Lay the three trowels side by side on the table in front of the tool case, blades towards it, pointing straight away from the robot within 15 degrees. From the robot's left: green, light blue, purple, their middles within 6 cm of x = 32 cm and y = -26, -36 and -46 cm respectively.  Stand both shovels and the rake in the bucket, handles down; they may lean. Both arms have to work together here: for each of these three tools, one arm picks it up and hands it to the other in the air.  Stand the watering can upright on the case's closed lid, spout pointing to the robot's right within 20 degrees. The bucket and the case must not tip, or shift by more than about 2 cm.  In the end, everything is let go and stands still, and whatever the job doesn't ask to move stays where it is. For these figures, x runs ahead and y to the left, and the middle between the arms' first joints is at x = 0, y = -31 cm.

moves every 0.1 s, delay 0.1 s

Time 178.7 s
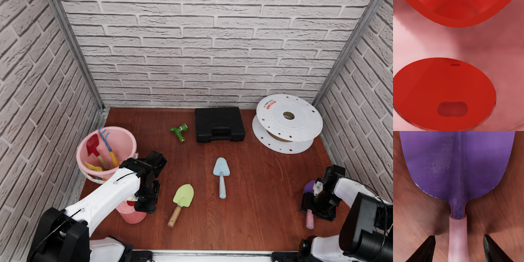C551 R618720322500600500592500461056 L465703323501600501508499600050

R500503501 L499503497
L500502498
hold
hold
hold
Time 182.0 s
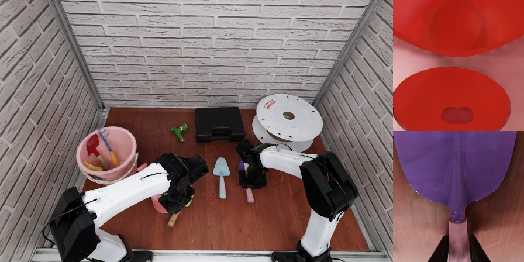C551 R561720348501600497600499496022 L492690318500600499578500562015

R496504504 L502490536505551501490
R497503503502500501525 L499491539506553501490
R497503501501500500525 L500490540507554501490
R498496501501500500521 L503490542508555500490
R498490500 L505489544509556499490
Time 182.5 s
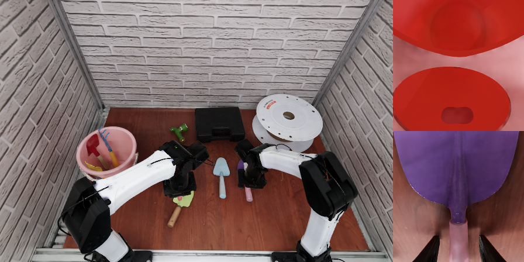C551 R560721349500600499600500496046 L492689329499600502600501506015

R497471500502500501500 L506489545509556499490
R496453501503501501500 L506489546509556499490
R489440504513504506500 L507489547509556498490
R484435505521507509500 L507489547509555498490
R479444502531511513493 L508489546509556498490
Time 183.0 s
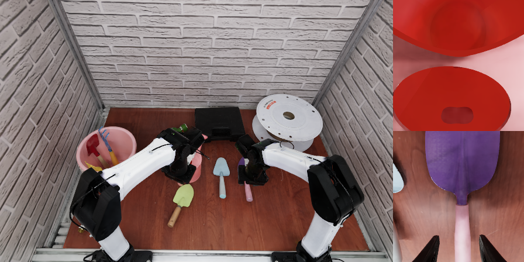C551 R558707349496600507600505494046 L491689344501600506583503445015

R477456501536514515493 L510488545509556497490
R474464505541517518495 L510488545509556496490
R470461516545520521500 L511488545509556496490
R467454524549521524500 L511488543508555495490
R467448527551523526500 L512488542508553495490
